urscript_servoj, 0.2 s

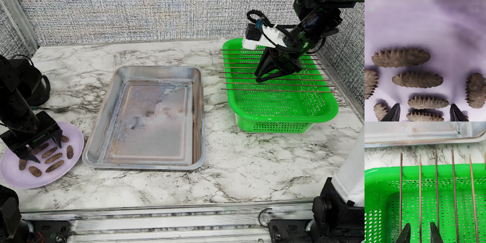R joints -4 108 89 -70 -33 -87, 360 -234 132, 4 55 -84, 99 -10 -2, 19. L joints 3 81 41 -51 -1 -47, 200 317 25, -2 0 -100, 77 -64 -1, 53. Camera -124 -39 500, 66 2 -75, 0 -100 -2
servoj([-0.0624, 1.8819, 1.5447, -1.2183, -0.5834, -1.5250]) # right
rq_move(202) # right
servoj([0.0595, 1.4172, 0.7146, -0.8905, -0.0104, -0.8180]) # left
rq_move(106) # left

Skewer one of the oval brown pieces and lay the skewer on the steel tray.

rq_move(203) # right
servoj([0.0606, 1.4362, 0.7028, -0.8483, -0.0099, -0.8168]) # left
